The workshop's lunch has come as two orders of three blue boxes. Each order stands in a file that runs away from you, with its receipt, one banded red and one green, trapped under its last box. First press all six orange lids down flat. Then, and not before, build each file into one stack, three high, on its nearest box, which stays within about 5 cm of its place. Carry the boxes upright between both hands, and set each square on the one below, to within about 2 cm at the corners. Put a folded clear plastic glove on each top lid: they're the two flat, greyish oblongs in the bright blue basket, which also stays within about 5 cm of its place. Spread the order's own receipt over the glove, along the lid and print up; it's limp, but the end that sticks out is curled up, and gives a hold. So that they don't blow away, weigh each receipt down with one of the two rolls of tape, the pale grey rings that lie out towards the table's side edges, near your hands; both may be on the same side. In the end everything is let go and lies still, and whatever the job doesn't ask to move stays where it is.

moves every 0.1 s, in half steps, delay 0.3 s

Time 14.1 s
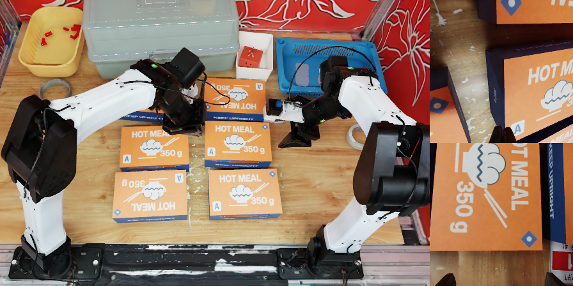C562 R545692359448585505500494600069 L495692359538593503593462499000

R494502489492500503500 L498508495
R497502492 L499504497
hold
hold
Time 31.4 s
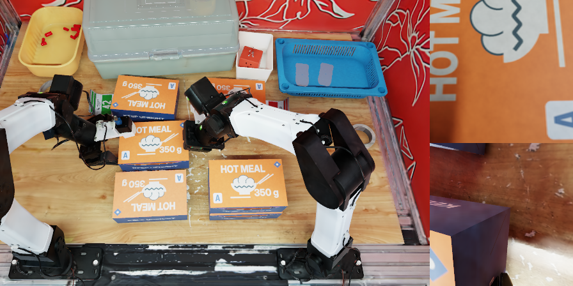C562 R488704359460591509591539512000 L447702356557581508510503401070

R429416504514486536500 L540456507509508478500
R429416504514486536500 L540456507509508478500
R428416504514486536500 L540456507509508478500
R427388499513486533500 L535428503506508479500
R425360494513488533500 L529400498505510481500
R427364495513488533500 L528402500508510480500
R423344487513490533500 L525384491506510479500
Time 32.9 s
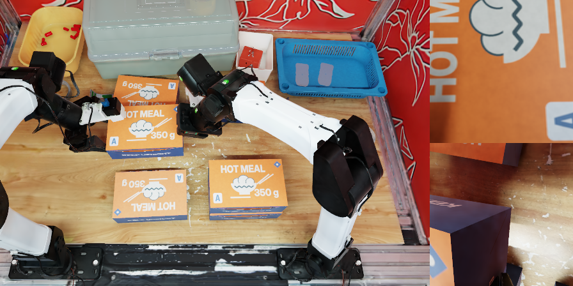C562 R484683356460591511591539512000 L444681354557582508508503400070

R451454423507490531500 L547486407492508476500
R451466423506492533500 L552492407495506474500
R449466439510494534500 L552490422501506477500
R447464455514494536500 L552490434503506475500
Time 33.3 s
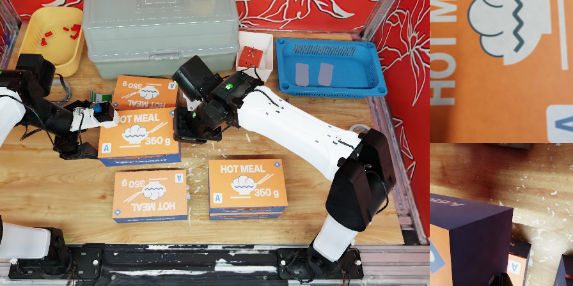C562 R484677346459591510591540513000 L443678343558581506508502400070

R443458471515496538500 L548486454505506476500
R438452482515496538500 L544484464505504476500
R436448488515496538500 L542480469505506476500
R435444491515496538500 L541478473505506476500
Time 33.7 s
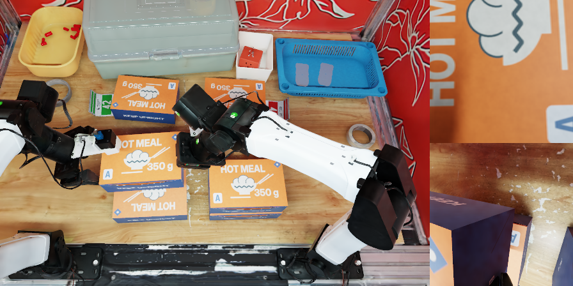C562 R486680335459591508591540513000 L446681332558581505508501400070

R434442493516496541500 L541476478503506475500
R433442495516496541500 L541476478503506475500
R432440497516496541500 L541476478503506475500
R432438499514494540500 L540476479503506475500
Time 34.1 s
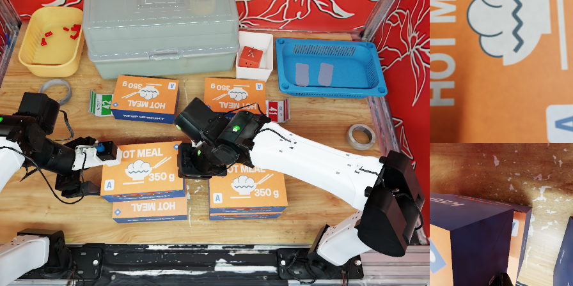C562 R487682331459591508591540512000 L446683328558581506508501400070

R431438501514494540500 L540474481505508476500
R429436504516494541500 L537472487505508476500
R428434508516496541500 L538472491505508476500
R428434513516496541500 L536470495505508476500
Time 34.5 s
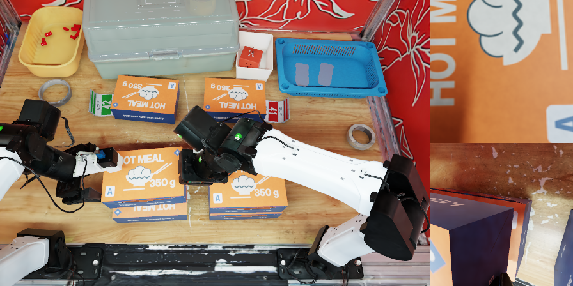C562 R488683328459591508591540512000 L447684325558581506509501400070

R428434513516494541500 L536470495502508477500
R428434513516494541500 L536470495502508477500
R428434513514494540500 L536470495502508477500
R428434513514494540500 L536470495502508477500
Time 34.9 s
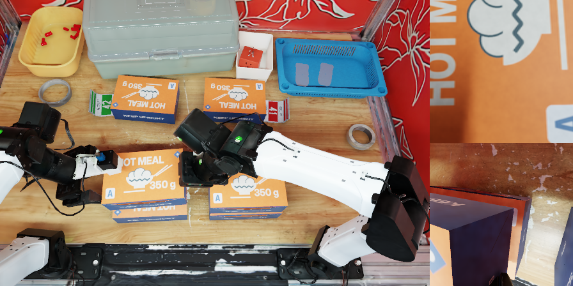C562 R488683328459591509591540512000 L447684324558581507509502400070

R428434513516494541500 L536470495503508475500
R435462517515496538500 L535490499504508480500
R443492520515500534500 L532508502503508482500
R441506520513498533500 L530518501503508482500
R438506521514498531500 L529518503502508484500
R450506519512500524500 L523514502503506486500
R464512516509500516500 L517512500502506490500
R487512516507504505500 L504506500501502498500
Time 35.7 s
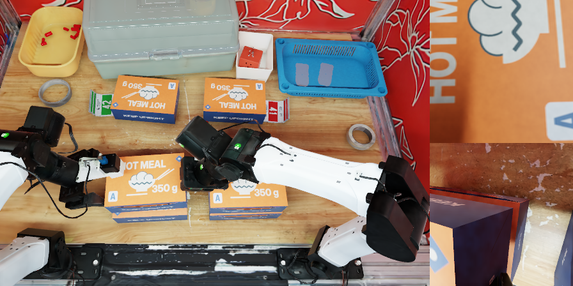C562 R488690327458590509591540512000 L447690324558581505509500400070

R513516516503508493500 L493502502502500507500
R535514514501510486500 L475502499499498513500
R556516511501512477500 L458500496499496519500
R557502508498510478500 L454492497500498517500
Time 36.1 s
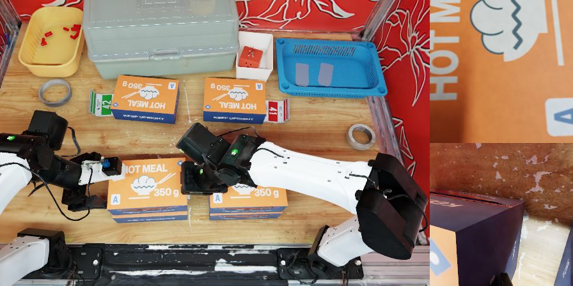C562 R488694327459591509591539512000 L447692324558581504508499400070

R556486505498508478500 L453482494500498517500
R548458504496506483500 L463458502499502513500
R540436503495504490500 L472442506499504508500
R550438515487506489500 L472448532497504507500
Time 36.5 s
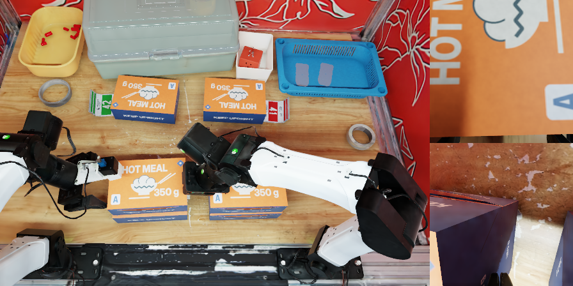C562 R491695327463593508593536510000 L444691324557582506510500401070

R565450526480508486500 L471466547495504507500
R577466533472508483500 L470482559494502509500
R579478529469506481500 L472486566497502507500
R578494525469502479500 L478486573499502508500
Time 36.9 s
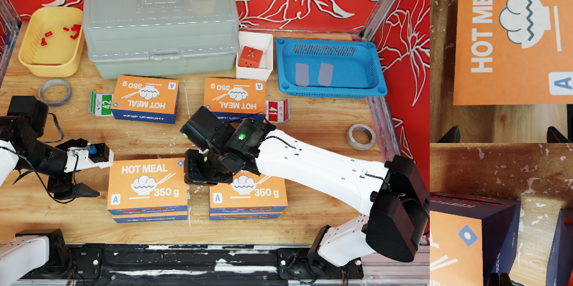C562 R492682332460591508592540506000 L441682330557582507510502400070

R579502523473498481500 L482484579502502507500
R578508525479496483500 L494492580501500509500
R580510527482494484500 L508498578501500509500
R577514528489492485500 L525504572502498507500
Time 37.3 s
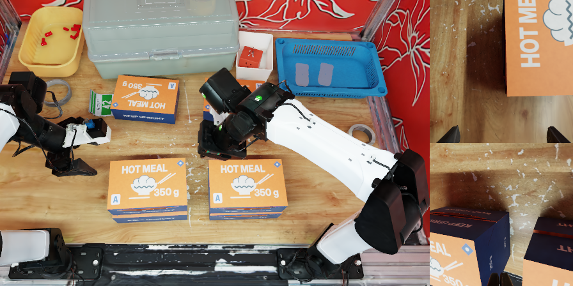C562 R500677342461592502592539498000 L439680343557582504509499400070

R574518529491492486500 L539508569502498507500
R572520530494492487500 L547514566501496509500
R570522534495492490500 L552514565503494508500
R570524534497490490500 L553514568505494509500
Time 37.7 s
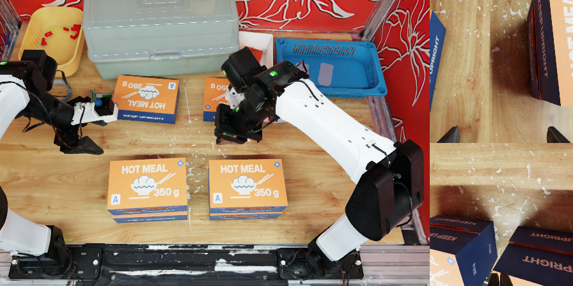C562 R509677351463593500593537498000 L443681354557582503507499400070

R568524535499490491500 L550512569507492509500
R565524536501490492500 L550512574508494512500
R562524539505488493500 L550514574510494513500
R560526543509488493500 L550516574512494513500
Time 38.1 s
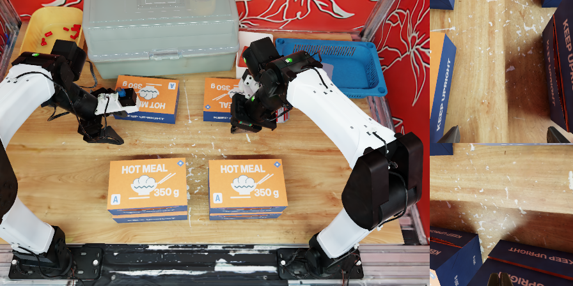C562 R517679360463593502593537500000 L454684362557582502505499400070

R560528545513488494500 L548518575511494515500
R559530547515488495500 L547516577513494516500
R559536547515486495500 L548514579515494517500
R555546545517486496500 L550514576516494515500
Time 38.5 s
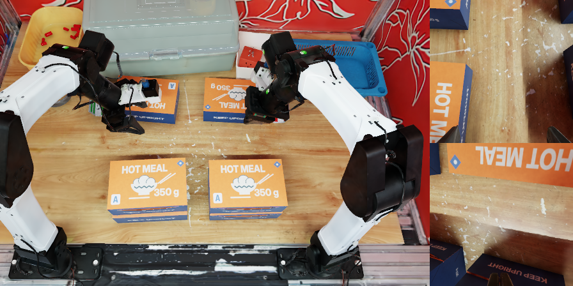C562 R525681369463592508593537506000 L465686370557582503503501400070

R551552544520484497500 L552514574516494513500
R537542525512488496500 L531512557513494511500
R535538531516486498500 L532512560513494511500
R536538540522486500500 L539512565513496511500
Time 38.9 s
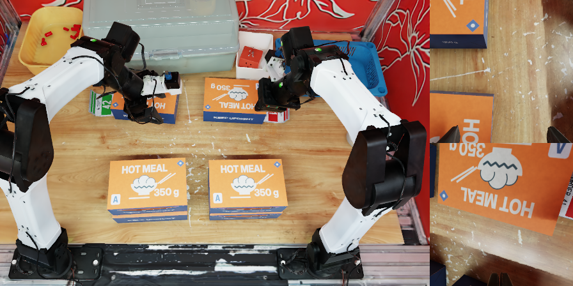C562 R532683379461590519592536516000 L476688380555583506501507400070

R533540526513490499500 L529510557513494511500
R535542527515490500500 L534514550513496511500
R530538527515488500500 L527512545511494511500
R530540527517488500500 L530510555513494510500
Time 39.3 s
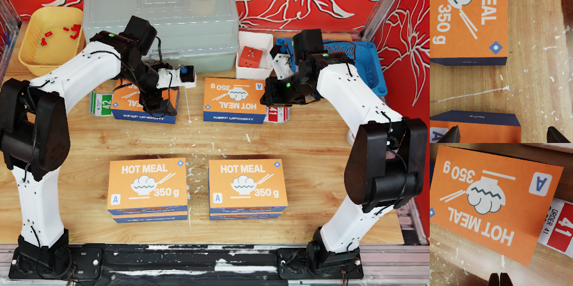C562 R537686386459586529590534526000 L484689387555583509500511401070

R528536517510492497500 L519510544511494511500
R522534511507494498500 L513510537509494510500
R517532507507494498500 L511508537509494510500
R520534504504494500500 L510508534509494510500
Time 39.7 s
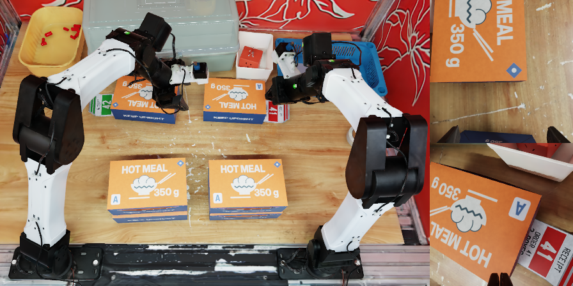C562 R540687392456581538588532534000 L490690391555583510499513401070

R522536500501496498500 L508512529508494512500
R520534499499496497500 L507512526506494513500
R519534497498498499500 L506512528506494511500
R519536497498498499500 L504510527506494511500
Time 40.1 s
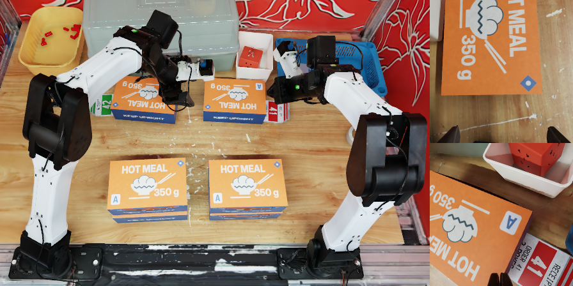C562 R541688395454578543587529540000 L493690394556582511498515401070

R519538495496498499500 L501512524506494511500
R516536491494498498500 L498512521506492511500
R514534486492500499500 L495510519506492511500
R511534483488502497500 L493510519506492511500
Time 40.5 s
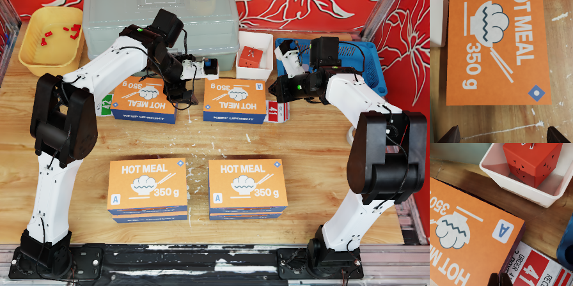C562 R542688397453575546586527543000 L496690396556582512497516401070

R512534481487502499500 L493508519506492511500
R512534481486502499500 L493508519506492511500
R513534479486502499500 L493508519505492510500
R512530481486502499500 L492508516505494510500
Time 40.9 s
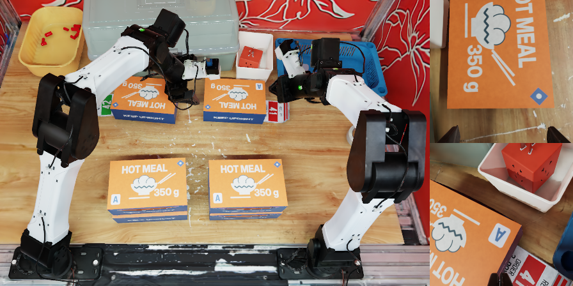C562 R542688398452574548585526545000 L496690396556582512497516401070

R507524481488502497500 L494506510503496508500
R505514487492500499500 L494506504
R501506492
hold
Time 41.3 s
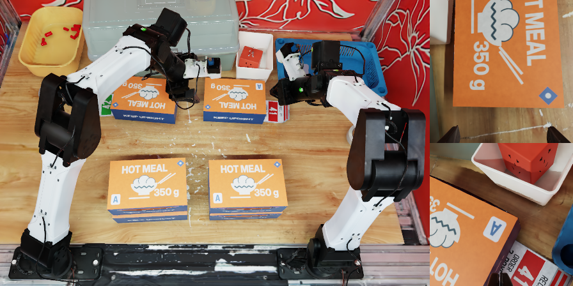C562 R543691397453576545586528543000 L495691398552584515499519402070

hold
hold
hold
R500498504
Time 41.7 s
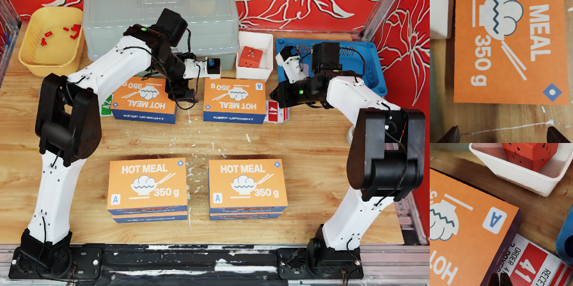C562 R543693395453577543586529543000 L495692398551585516499519402070

R500498504
R500498504
R500496504
R500494504
R500496504
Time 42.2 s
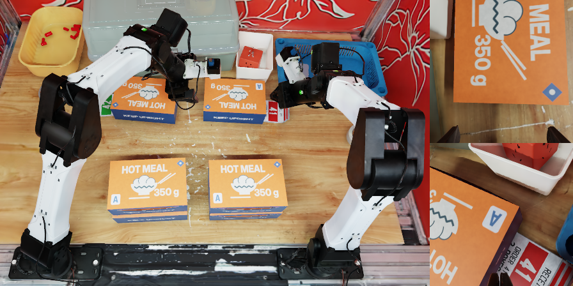C562 R543693395453577542586529542000 L495692398551585516499519402070

R500494504
R501496503
R501496503
R501496503
R501496503
R502520507504502500500 L503528499
R501546509507504498500 L504558500
R502552507506504500500 L505562498499502497500
R498572499 L507578498
R497574503 L509578504
R493556506 L511558504
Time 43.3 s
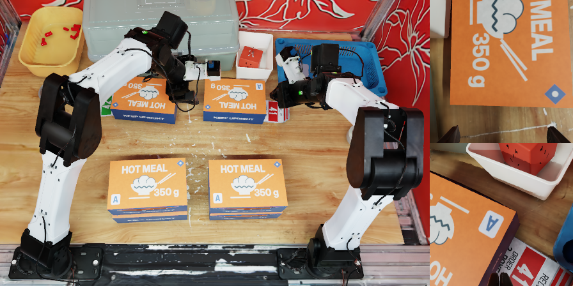C562 R543697396453576545586527543000 L495697398551585515499518402070

R490538503 L514538503
R484514502 L515518506
R480506501 L514516503
R474510496 L515512500
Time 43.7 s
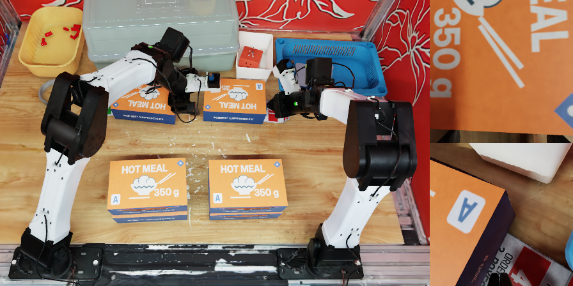C562 R544706396454577545586527542000 L497705398552584514498517402070

R469512492 L519506501
R468508488497496503500 L523488502503500497500
R473506487498494506500 L528476500506504491500
R475506486497494507500 L526476500506504491500
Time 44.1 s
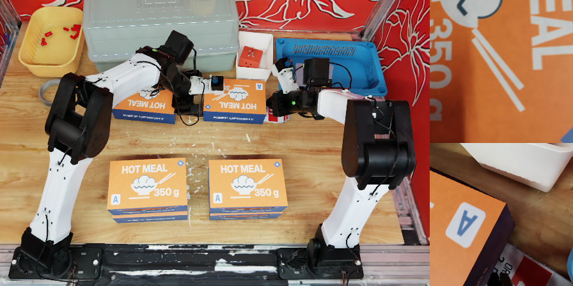C562 R541705398454575547586526543000 L499707397552584514498517402070

R477506487497494507500 L523478501506504491500
R477506487497494507500 L523478501506504491500
R477506487497494507500 L523478502506504491500
R477506487497494507500 L523478502506504491500
R477506487497494507500 L523478502506504491500
R455498482497488512500 L547462495508510484500
R438490478498482516500 L567450488511514478500
R434486476498480516500 L574446486512516475500
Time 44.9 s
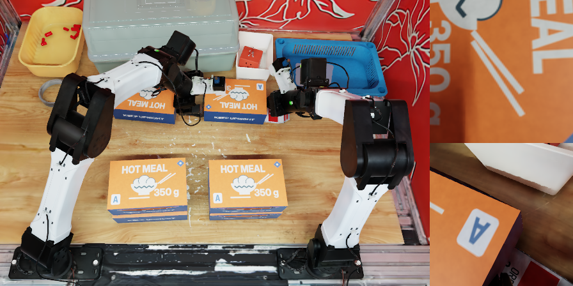C562 R541705398453575547586526543000 L500707397552584514498517402070

R435472481504478517500 L575430491515516474500
R432458486508478518500 L578412494518518471500
R433448484508478518500 L578402494519518469500
R434440482510478517500 L576394491519518469500
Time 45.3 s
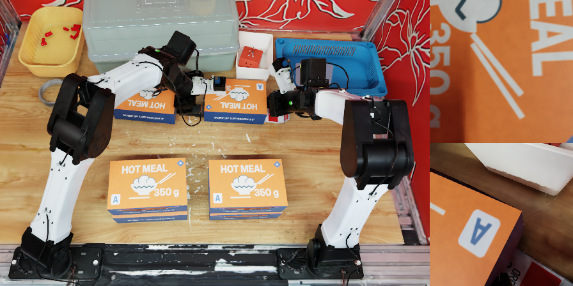C562 R540705398453575547586527543000 L500707397552584513498517401070

R435426479510478517500 L576380487521518469500
R435410474512478518500 L575364484521518468500
R434414476512478518500 L575368484521518468500
R435426481510478517500 L575378489521518468500
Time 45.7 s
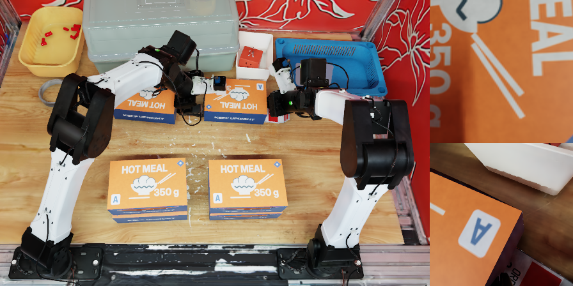C562 R541704398453575547586527543000 L500707397552585513498517401070

R434444482509476516500 L575394489521518469500
R434454482506476517500 L575404489519518469500
R434452482508478518500 L575404491521518469500
R433452484509478516500 L574404493521518469500
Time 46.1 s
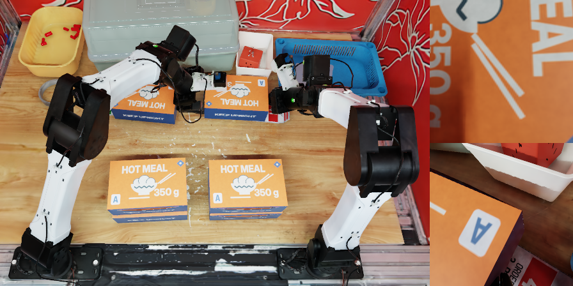C562 R541699397453574549586526543000 L500702396552584514498518402070

R435452485509476516500 L576404491521518469500
R435452485509476516500 L576404493521518469500
R439436463507478516500 L571390472520516471500
R443420443507478516500 L568374454520514471500
R442422445507478516500 L566376457520514471500
R444414429504478517500 L565368444519514473500
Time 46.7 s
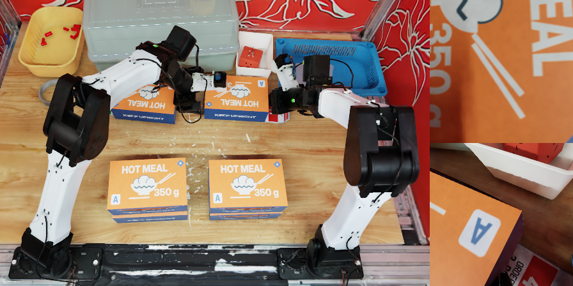C562 R541699397453574548586527543000 L500702396552584513498517401070

R445414416502478516500 L563372432518514475500
R446412391498476516500 L560374412516514476500
R445426412498476516500 L559390433516514476500
R445424412499476519500 L555388438516512476500
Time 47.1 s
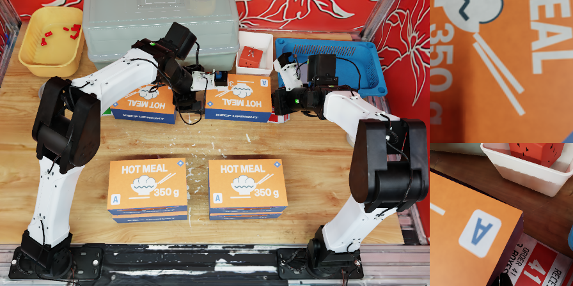C562 R541691390453573549586526543000 L500693389552584515498518402070

R447424410499476519500 L555388438516512476500
R449412394499476519500 L554382422516510476500
R452398388501476520500 L551370419517510474500
R452396388501476520500 L551368421517508472500
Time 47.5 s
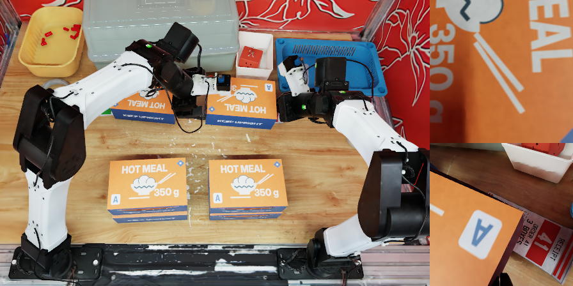C562 R542683379453574548586527542000 L501683379552584514498518402070

R454410387499474519500 L551382421515508472500
R455422385496474520500 L550396423514506471500
R454436404498474521500 L551414443514506471500
R455442403500474522500 L550424444515504472500
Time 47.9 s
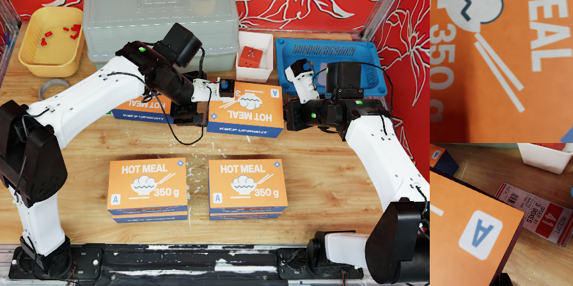C562 R542672367453574549586527543000 L502670366552584516497520402070

R456448399501474524500 L551430443516502470500
R456454405501474524500 L551436451516502470500
R455464401501474524500 L554436450519500469500
R457470397502472527500 L556440451520498467500
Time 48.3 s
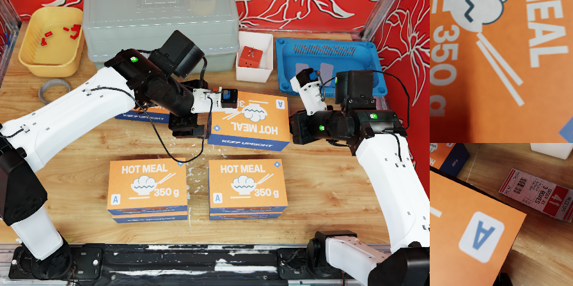C562 R543667355453576546586527543000 L502665354552584515498519402070

R457476408502472527500 L556444462520498465500
R459476408502474529500 L560440468521496463500
R459476419502474527500 L560438479522494461500
R459478419502476527500 L563438482522494459500
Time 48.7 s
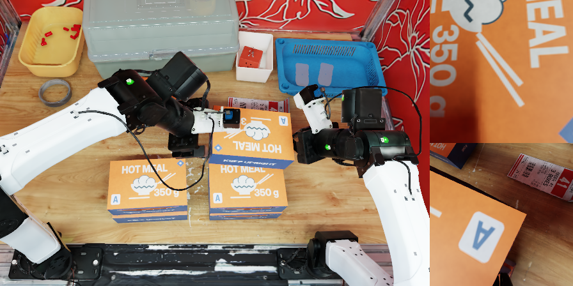C562 R543667343452576544585528544000 L503664341552584515499518402070

R458476427502476527500 L562436490522494459500
R457476436502476529500 L562432501523494458500
R457478444500476528500 L563432510523494458500
R456476448502476529500 L562432516523492458500
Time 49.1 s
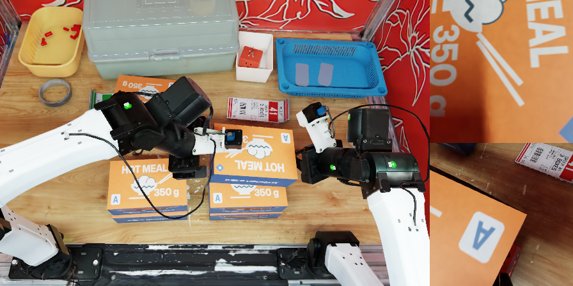C562 R544668334452576544585528545000 L504665332552584516500519402070

R455476450502476529500 L561432520523492458500
R454476452502476529500 L562430522523492458500
R454476452502478529500 L562428522524492456500
R454476452502478529500 L563428525524492456500
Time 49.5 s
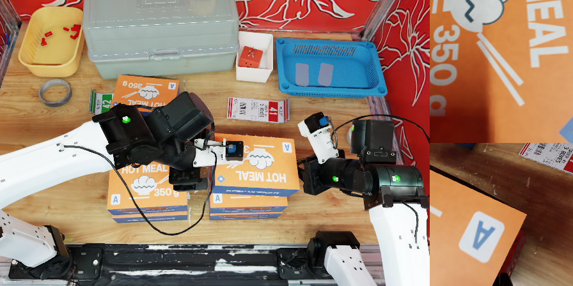C562 R544668330451575544584528546000 L504666328552584517501519402070

R456474455502478529500 L564426528524494456500
R455474461502478529500 L563424536524494456500
R455472467502478529500 L564424540524494456500
R454472469502478529500 L563424542524494456500
